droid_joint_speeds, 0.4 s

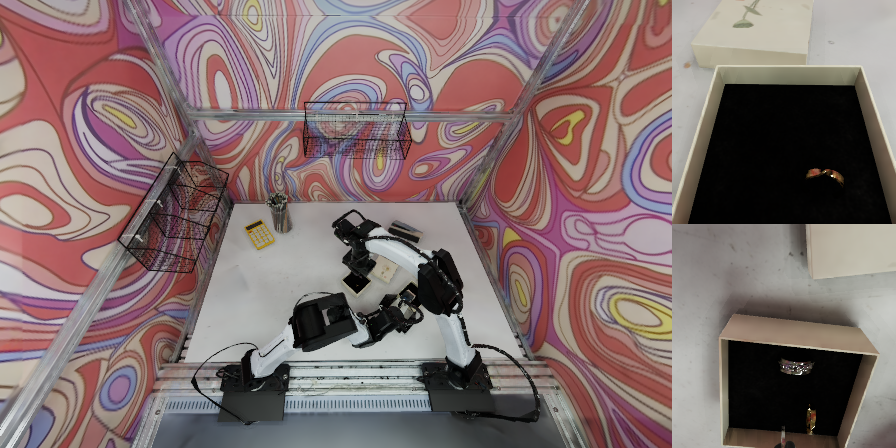R joints 42 127 108 -71 0 82, 320 -18 81, 0 1 -100, -65 -76 0, 1. L joints -73 131 60 45 -21 -10, 223 -188 12, 60 -68 -42, -75 -66 0, 82. Camera -112 67 907, 63 -1 -78, -1 -100 0

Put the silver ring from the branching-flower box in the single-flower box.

[0.05, 0.14, 0.23, -0.09, 0.01, 0.03, 1.00, 0.00, 0.00, 0.00, 0.00, 0.00, 0.00, 0.14]
